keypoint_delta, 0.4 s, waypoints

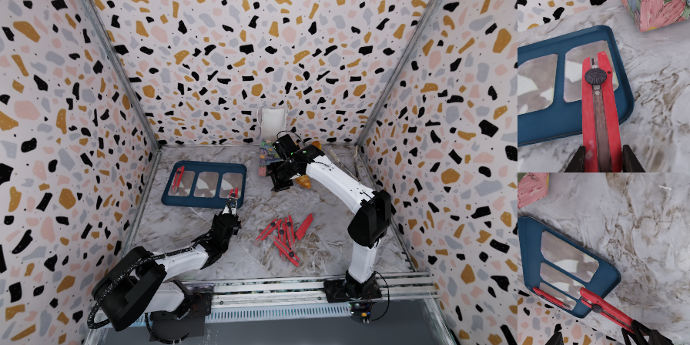R 67 692 494, -40 89 21, 33 36 -88, 60. L -95 785 411, 7 45 89, 96 20 -18, 28. Camera 882, 2 79 62, 100 -3 0

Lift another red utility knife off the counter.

R540533471509527459548505462 L447499534470480512522495499
